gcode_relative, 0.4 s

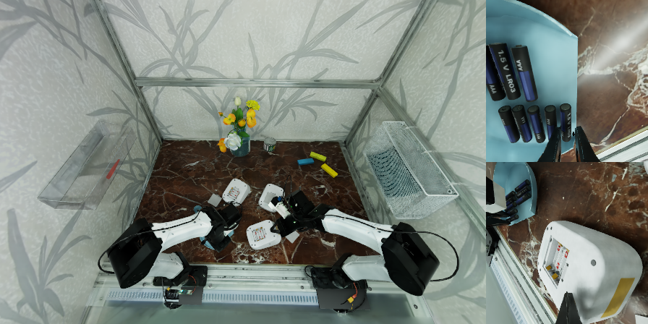R 164 -61 73, -2 64 -77, 49 -66 -57, 0. L 121 168 29, -1 2 -100, -71 -71 -1, 15. Camera -131 60 892, 62 1 -78, 1 -100 0

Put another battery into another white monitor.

T1 G91 G1 X-0.8 Y0.6 Z-12.6 A-0.2 B-0.4 C0.3 S0.0
T2 G91 G1 X-1.1 Y0.8 Z-3.1 A0.0 B0.0 C0.0 S14.5
